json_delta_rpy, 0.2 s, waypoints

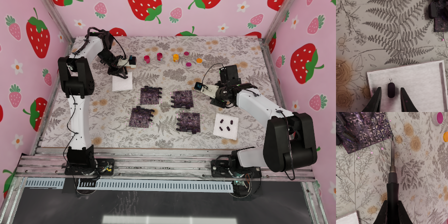R 313 -230 80, 50 14 -85, 84 -32 44, 15. L 472 213 24, -4 -39 -92, -100 2 3, 27. Camera -168 -40 832, 46 2 -89, 2 -100 -2

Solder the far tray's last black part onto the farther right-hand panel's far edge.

{"right": {"grip": 0.00}, "left": {"position": {"x": 0.0, "y": 1.1, "z": 14.0}, "rotation": {"roll": -0.6, "pitch": -1.0, "yaw": -0.2}}}
